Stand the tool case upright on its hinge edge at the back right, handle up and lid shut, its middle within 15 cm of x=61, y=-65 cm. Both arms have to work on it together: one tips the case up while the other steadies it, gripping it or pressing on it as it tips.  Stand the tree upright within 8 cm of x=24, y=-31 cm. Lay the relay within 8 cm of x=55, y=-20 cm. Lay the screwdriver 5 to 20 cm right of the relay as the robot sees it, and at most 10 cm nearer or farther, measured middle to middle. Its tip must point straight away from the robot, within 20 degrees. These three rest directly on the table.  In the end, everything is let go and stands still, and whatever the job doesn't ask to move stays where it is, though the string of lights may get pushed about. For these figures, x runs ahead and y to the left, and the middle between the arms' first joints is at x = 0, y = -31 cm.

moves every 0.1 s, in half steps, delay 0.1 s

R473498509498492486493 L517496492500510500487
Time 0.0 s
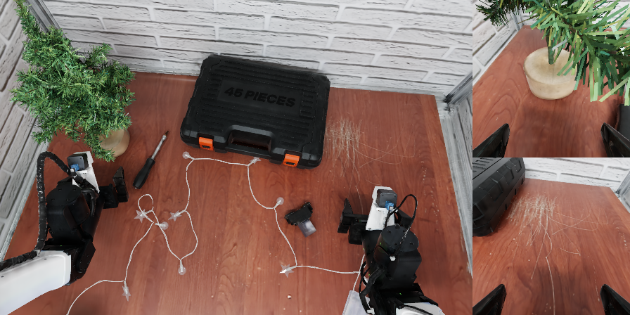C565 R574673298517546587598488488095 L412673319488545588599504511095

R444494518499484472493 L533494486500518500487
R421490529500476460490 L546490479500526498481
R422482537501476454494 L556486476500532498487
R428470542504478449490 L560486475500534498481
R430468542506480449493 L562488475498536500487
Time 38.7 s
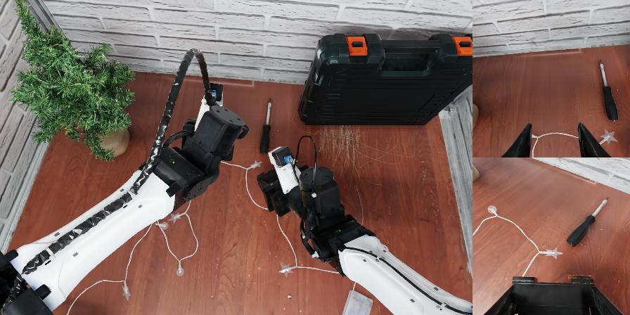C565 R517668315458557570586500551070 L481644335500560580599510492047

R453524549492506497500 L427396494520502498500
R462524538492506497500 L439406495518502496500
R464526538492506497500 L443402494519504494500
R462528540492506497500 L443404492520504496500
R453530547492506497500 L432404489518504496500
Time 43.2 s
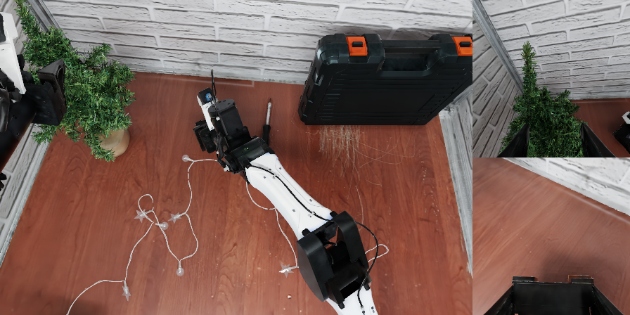C565 R477678356460561568586500551070 L423588329498528596599516498053

R500494502
R500494500
R500494500
R500494500
R500494500
R502510504 L482484516495502507500
R505526506 L461470532489504511500
R503532506 L456464535487504513500
R502546504 L463482544485506514500
R504560502 L476506553481508512500
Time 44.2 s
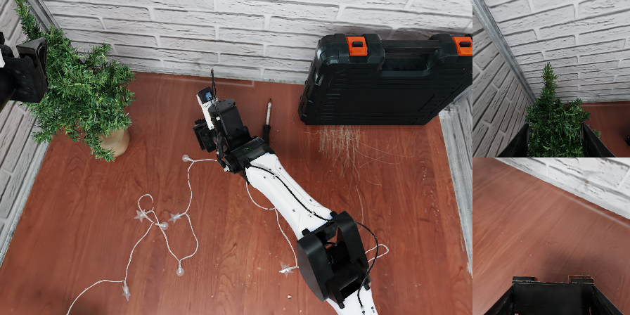C565 R477677357459559569586500551070 L417582336495529596598520499053

R504564498 L487518546483508508500
R506568495494500497500 L492530539487506506500
R504568496494500497500 L499530528490504503500
R504562496494500497500 L499516530
R504556496494500497500 L498510536
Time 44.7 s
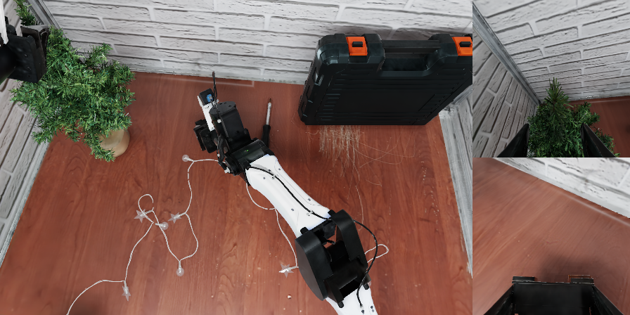C565 R477679357459558570586500551070 L414585345496536593597524494053

R506552495494500497516 L498510540
R504548496494500497516 L499506544
R507536489494500497510 L498498532
R508526483494500497500 L498490518506502499500
R517498472494500497500 L498482504506502499460
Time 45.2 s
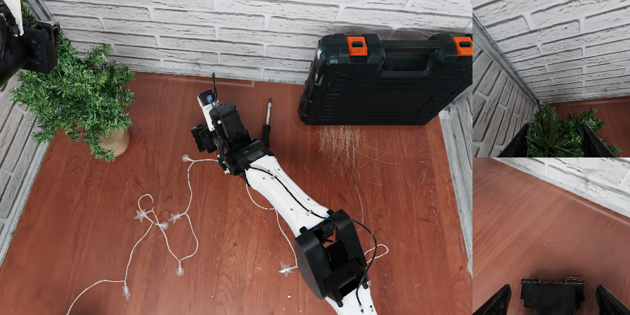C565 R477681357459558570586500551085 L414590352496539592597524493053

R520460466 L498478502506502499460
R519414468 L498480502506502499471
R510406483507500505500 L498484502506502499491
R505428491507500505500 L498492502
R504464496 L498494502
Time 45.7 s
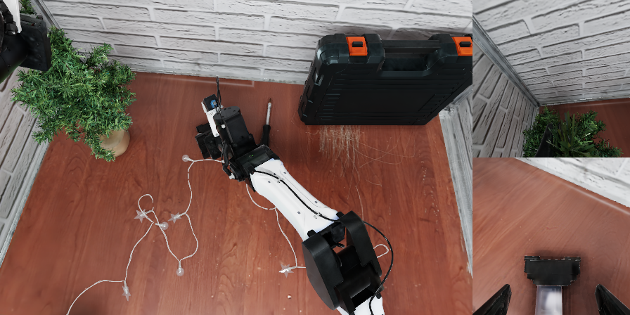C565 R480677352460560569586500551085 L414589352497538593597524493006

R505494491 L500494502
R505500491 L500480502
R503498492 L500466502502500500506
R503494494 L500466500
R502486498 L499456494
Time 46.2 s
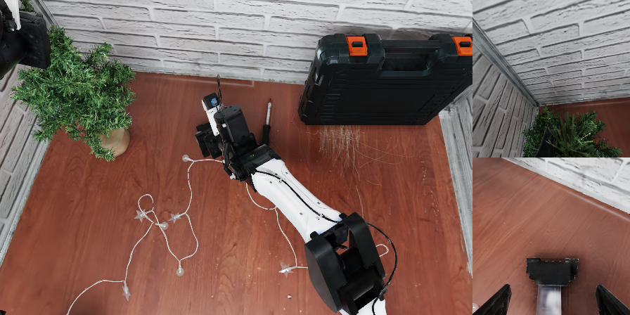C565 R480676352460560569586500551085 L414589354498539592597524492006

R502484498 L499448490506498501500
R500484500 L499444490508498501500
R500488500 L499446492510498501500
L499452492508498501500
L499454492506498501500
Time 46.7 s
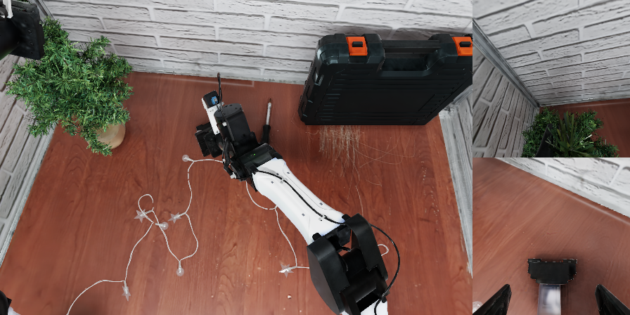C565 R481674351459560569586500550085 L414584354498540592597524492006

R500506500 L499454494506498501500
R500504500 L499458492508498501500
L499464490508498501500
L499470490506498501500
L499468492508498501500
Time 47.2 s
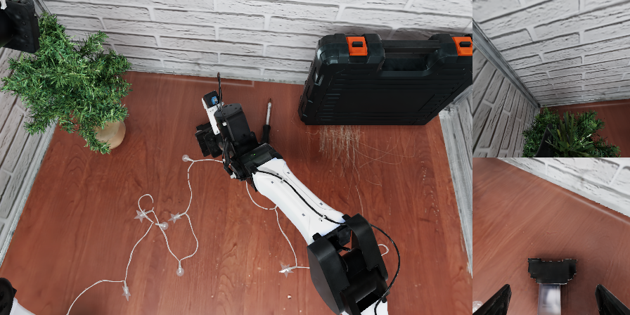C565 R481674351460560569586500550085 L414582354498540592597524492006

L499466492510498501500
L499466494510498501500
L499466494510498501500
L499468494510498501500
L499472494508500501500
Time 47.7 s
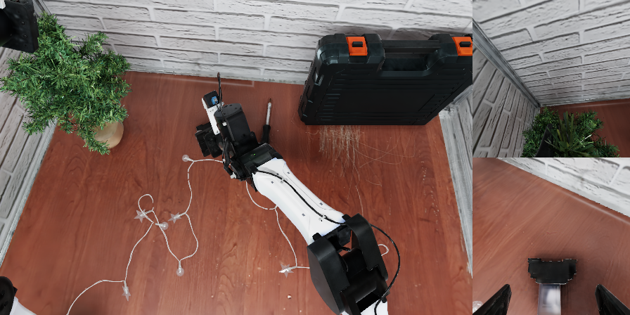C565 R481674351460560569586500550085 L414581354498540592597524492006

L502478496506500501500
L502480496506500501500
L502484496
L500490498
L500492498
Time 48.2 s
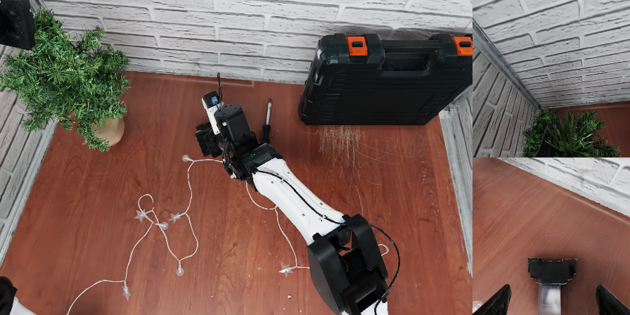C565 R481674351460560569586500550085 L414579353498538592597524492006

L498492496
L498492498
L500492498
L502494496
L500494496
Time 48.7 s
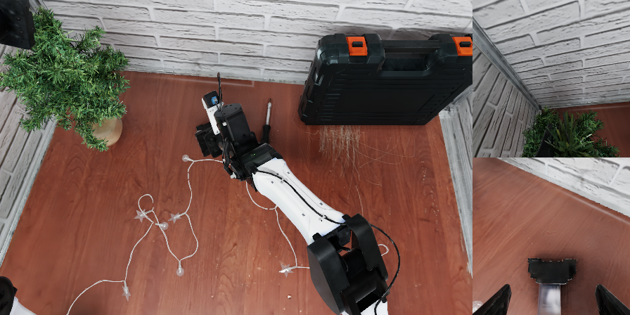C565 R481674351460560569586500550085 L414579353498538593597524493006

L500494496
L500496496
L502496496
L500496498
hold
hold
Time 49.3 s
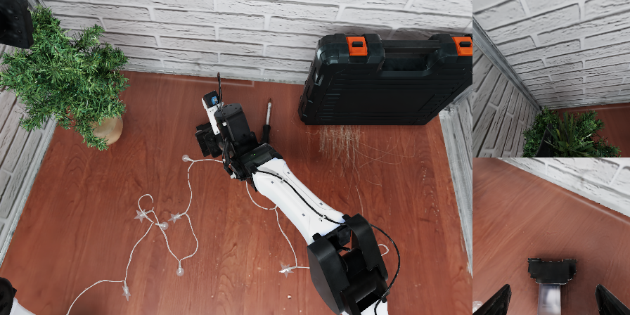C565 R481674351460560569586500550085 L414578353498537593597524493006

hold
hold
hold
hold
hold
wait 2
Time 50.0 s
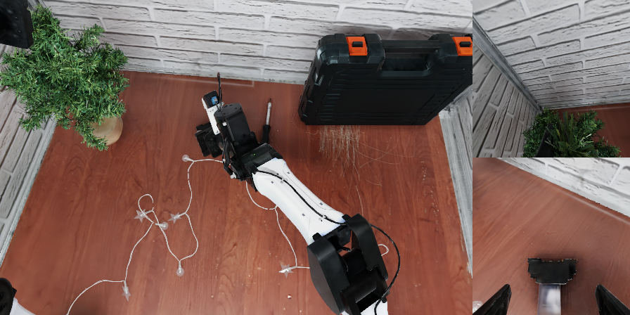C565 R481674351460560569586500550085 L414578353498537593597524493006

hold
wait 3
L502504500
L502504500
L500504500
L500504500
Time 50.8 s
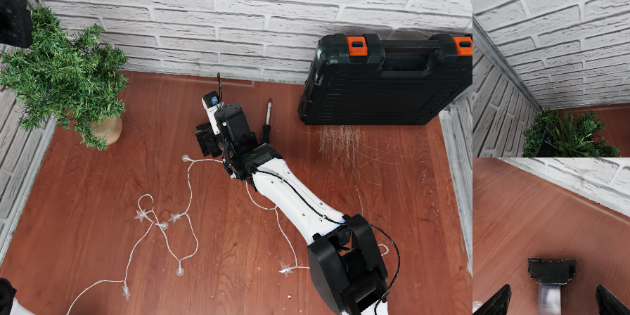C565 R481674351460560569586500550085 L414577353498537593597524493006

L500504500
L500504500
L500504500
L500504500
L500504500
L500504500
L500504500
L500504500
L500504500
L500504500
L500504500
L500504500
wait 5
R527494489500504498500 L515498488502504500500
R556488478498508498500 L527496475502508500500
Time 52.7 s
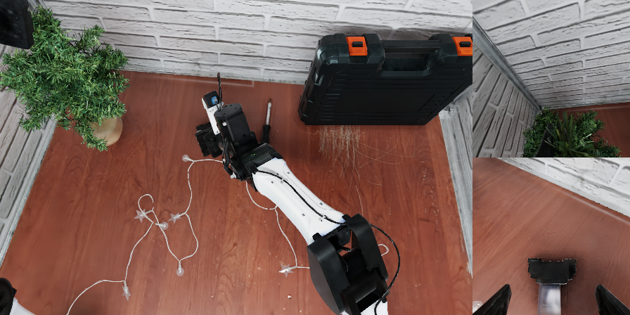C565 R481674351460560569586500550085 L414578353498537593597524493006

R581482467498512498500 L538490466502512500500
R564454479502512502500 L531478474506510499500
R557416490513512507500 L544472465508516499500
R557406488515514508500 L555480456504520500500
R571422470511514505500 L570486446502526500500
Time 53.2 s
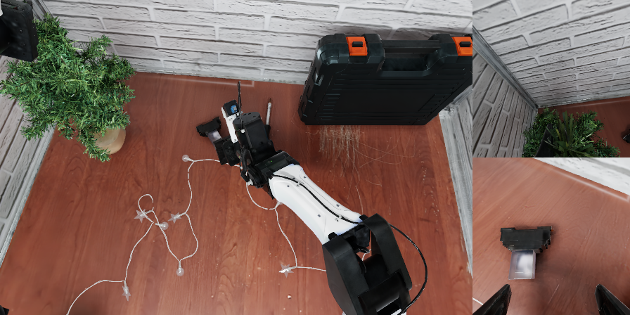C565 R494678346466565568589500545085 L419578347502538593596524488006

R554436478509512505500 L558486459502520500500
R562442481508514503500 L556490458502520500500
R568446478508514503500 L559496455500522500500
R581448465504516502500 L571502448498526500500
R562446477506512503500 L554498462500520500500
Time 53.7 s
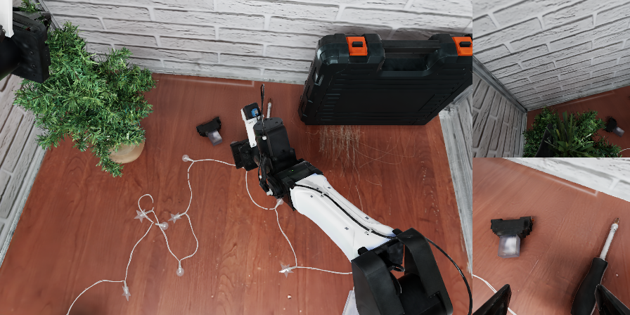C565 R506673341470564570592500539085 L431575337514536592594524476006

R562440479508514503500 L554496458500520500500
R566446475508514503500 L557500453498520500500
R578452461504514502500 L569504446496524502500
R561456471504512502500 L556506460496520502500
R564452475506512501500 L552508458496520502500
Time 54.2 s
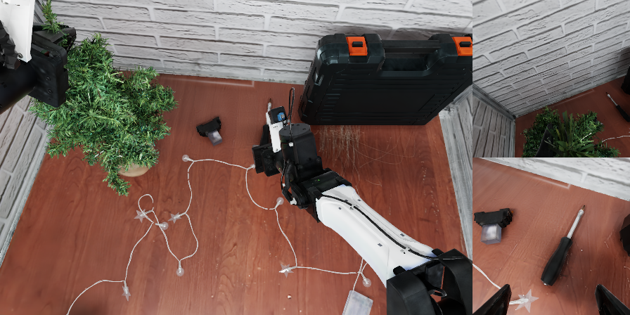C565 R519669336476564573595501531085 L443572327527535590590524464006

R567454470506514501500 L555512456494520501500
R578460459504514502500 L567514446494524501500
R561460467504512502500 L554512460494520501500
R563458471504512502500 L552510458494518501500
R565460467504512502500 L555510456494520503500
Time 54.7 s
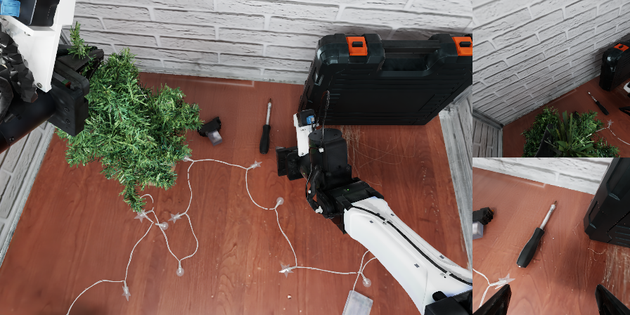C565 R532664332482563575597501523085 L454571317538534586585524453006

R576466455502514500500 L567514446494522503500
R558470463502510500500 L550516460494516503500
R560468463500510500500 L546516461494516503500
R564474459498510500500 L550514460494516503500
R575476447496512498500 L561516451494520503500
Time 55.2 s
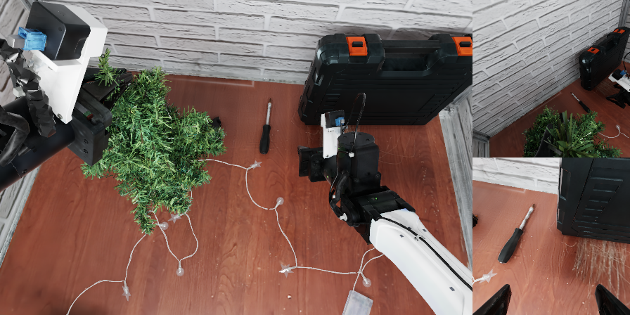C565 R545659328488562578599501515085 L465570307550533580577525442006

R559480455498508498500 L548516462494514503500
R555480456498506498500 L546518463494512503500
R557484453496506498500 L548518462494512503500
R569484446496508498500 L561520453494516505500
R553484456496506498500 L547516467494512503500
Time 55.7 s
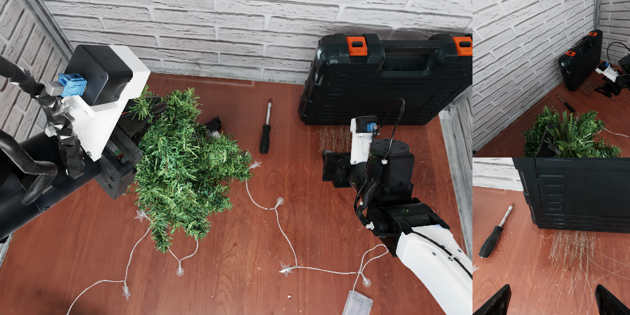C565 R559655323496562578600501505085 L477571296560534572568525431006

R525490467 L545518467494512503500
R497498476496494498500 L548520462494512503500
R489502477496492500500 L559522453494516503500
R490502479496494500500 L546518465494512503500
R492500479498494500500 L545520471496510502500
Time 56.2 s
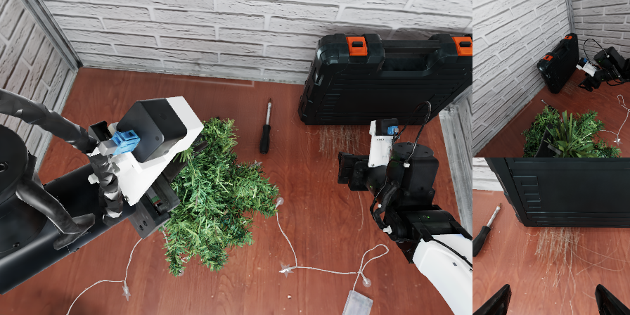C565 R565654320499562578600501501085 L488573285570535563557525422006

R494498483 L551522466496512500500
R495496489 L564526457496516500500
R496496496 L551518468498512500500
L548520475500510498500
R498504498 L551528474500512496500
